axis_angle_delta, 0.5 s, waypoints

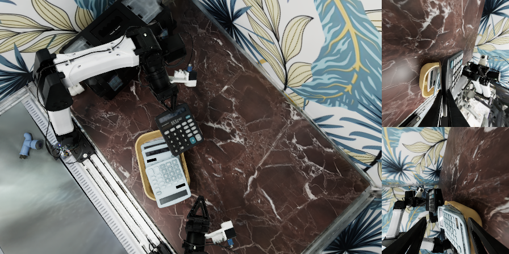R 223 -179 138, 71 63 -31, -19 -26 -95, 74. L 340 106 186, -17 -68 -71, -7 -71 70, 9. Camera 239 -108 923, 14 17 -97, 77 -64 0

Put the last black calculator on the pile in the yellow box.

right position: 0.2 -0.1 0.5; rotation: -0.26 -0.60 -0.76 0.7; gripper: 7.5
left position: -6.3 -2.3 2.6; rotation: 0.06 -0.46 -0.89 8.8; gripper: 0.0
